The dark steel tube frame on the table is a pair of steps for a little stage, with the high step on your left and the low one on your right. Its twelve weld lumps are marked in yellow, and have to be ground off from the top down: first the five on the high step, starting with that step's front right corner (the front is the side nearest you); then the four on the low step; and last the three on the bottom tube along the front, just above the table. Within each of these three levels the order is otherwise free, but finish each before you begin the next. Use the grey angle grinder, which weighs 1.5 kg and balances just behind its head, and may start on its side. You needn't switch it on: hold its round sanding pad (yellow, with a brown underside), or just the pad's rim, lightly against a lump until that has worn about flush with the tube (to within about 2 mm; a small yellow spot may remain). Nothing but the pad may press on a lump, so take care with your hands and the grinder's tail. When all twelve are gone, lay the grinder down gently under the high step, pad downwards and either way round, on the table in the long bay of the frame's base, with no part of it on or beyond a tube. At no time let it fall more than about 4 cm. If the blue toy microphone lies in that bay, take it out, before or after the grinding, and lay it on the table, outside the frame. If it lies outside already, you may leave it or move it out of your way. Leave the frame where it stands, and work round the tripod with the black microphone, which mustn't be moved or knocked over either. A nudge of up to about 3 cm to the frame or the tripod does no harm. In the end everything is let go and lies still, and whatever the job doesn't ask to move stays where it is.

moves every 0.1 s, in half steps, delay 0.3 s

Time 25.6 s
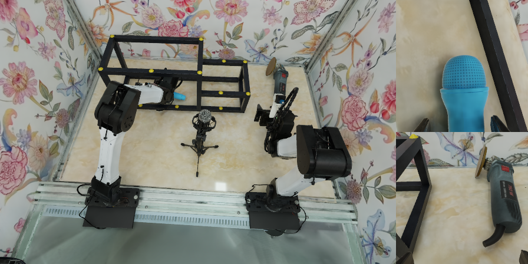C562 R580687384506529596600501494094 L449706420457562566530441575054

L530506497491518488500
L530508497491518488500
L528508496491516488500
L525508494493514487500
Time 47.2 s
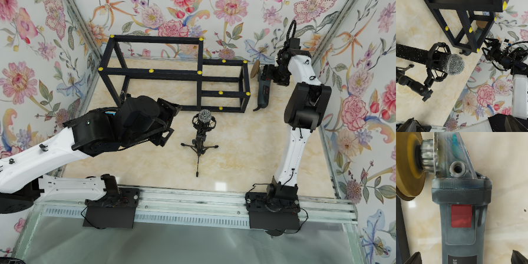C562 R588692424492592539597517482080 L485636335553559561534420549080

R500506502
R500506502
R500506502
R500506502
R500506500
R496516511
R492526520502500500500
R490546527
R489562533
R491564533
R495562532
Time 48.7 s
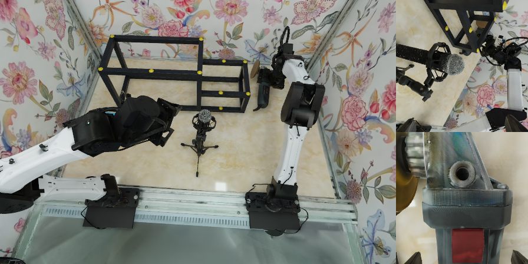C562 R585702427491592538597517482080 L485636335553559561534420549080

R498510519
R500508516
R499508515
R498510511
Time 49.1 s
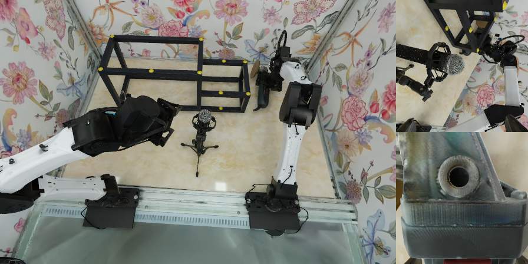C562 R585707428491592537597517482080 L485636335553559561534420549080

R498510511500500500460
R500508510500500500460
R500506508500500500460
R499504504500498502460
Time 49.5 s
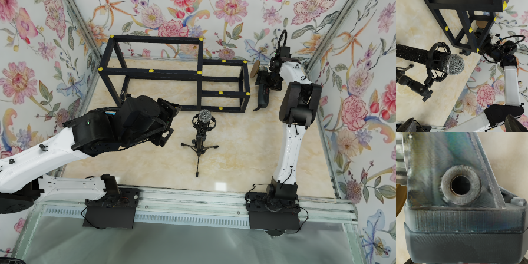C562 R585707429491592538597517482071 L485636335553559561534420549080

R498504502500498502460
R498504502500498502460
R497482513509498502490
R497460525515498503490
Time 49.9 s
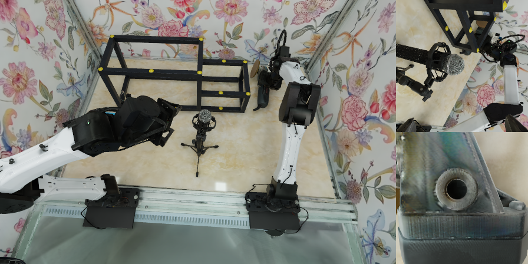C562 R585708429492592538597516481057 L485636335553559561534420549080

R496434536523498503490
R496406546531496503490
R495380552537496502490
R495352561546496502490
R495354561546496502490
R495354561546496502490
R495354561546496502490
R495354561546496502490
R495354561546496502490
R495356559544496503490
R497358558543496501490
R498362556543496499490
R501348551545498498490
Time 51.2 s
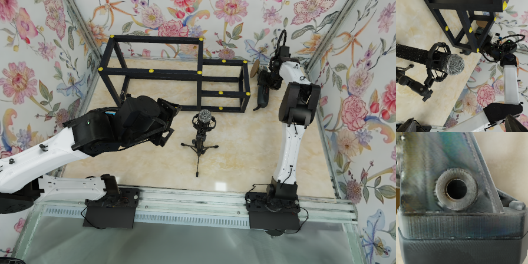C562 R585707430491592538597517482057 L485636335553559561534420549080

R502336545547498498490
R502348534540498497490
R503342522540498495490
R504340509538498496490
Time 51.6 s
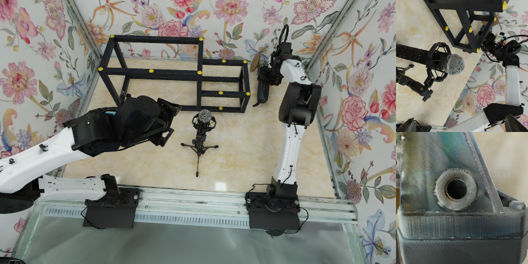C562 R584701434489588545597520484057 L485636335553559561534420549080

R515348484532502489490
R524360460525506482490
R533382437518510471490
R543402429514514462490
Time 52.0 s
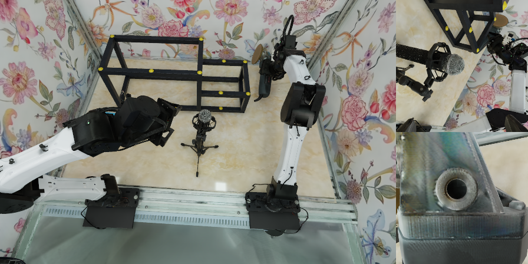C562 R584689435489584553597521487057 L485636335553559561534420549080

R548422430511516457490
R548436430509518451490
R549444427510520444490
R544452447510518453490
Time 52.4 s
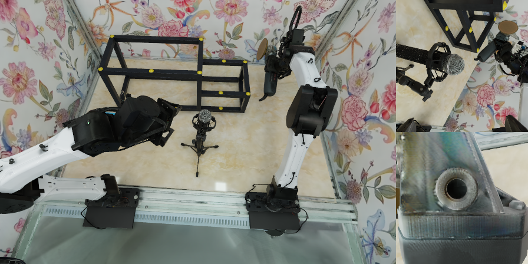C562 R586676425497583556598513486057 L485636335553559561534420549080

R548450448511518448490
R556448449514522444490
R560452431512524436490
R564454420509528432490
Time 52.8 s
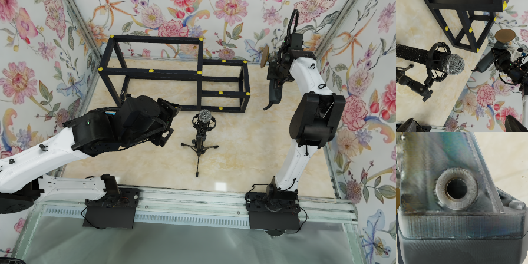C562 R587673413512585552599496484057 L485636335553559561534420549080

R568454419511528428490
R571454423512530426490
R573454422511532422490
R574456418511534420490
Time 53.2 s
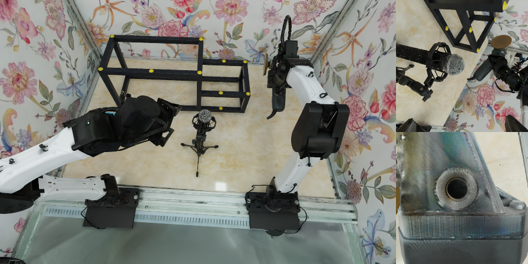C562 R588671401528582550596477483057 L485636335553559561534420549080

R573456414510534418490
R574456408510534416490
R571454404507534412490
R568452403509536410490
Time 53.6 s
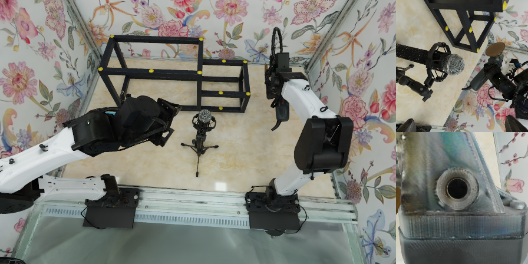C562 R589671389546574549588456483057 L485636335553559561534420549080

R560452403510534408490
R553454400510532406490
R543456400510530406490
R535456402511528403490
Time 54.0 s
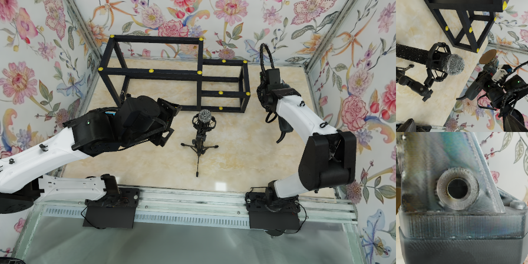C562 R589671377561563548576437485057 L485636335553559561534420549080

R527460410514524405490
R524460417514522407490
R533454429516524415490
R539452436517526418490
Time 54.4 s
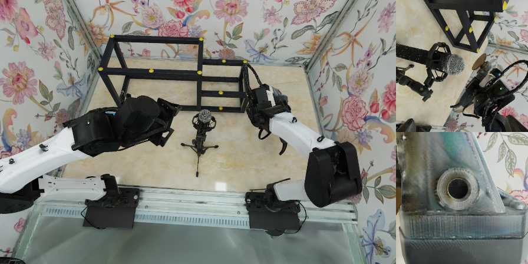C562 R585674367570549552562422490057 L485636335553559561534420549080

R544448439519526420490
R542450439517526422490
R542452439516526423490
R547450442516528427490
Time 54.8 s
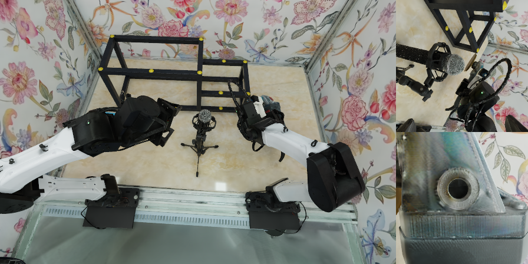C562 R580677362571540558552415495057 L485636335553559561534420549080

R553454443514528427490
R555458443512528428490
R553460443510526426490
R551458444510526426490
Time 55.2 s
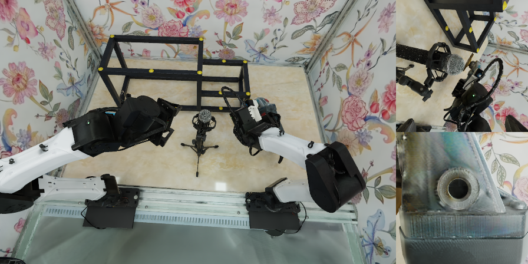C562 R577678361570535562548412496057 L485636335553559561534420549080

R553456445512528428490
R558452448513530429490
R562450449512532428490
R565448451512530428490
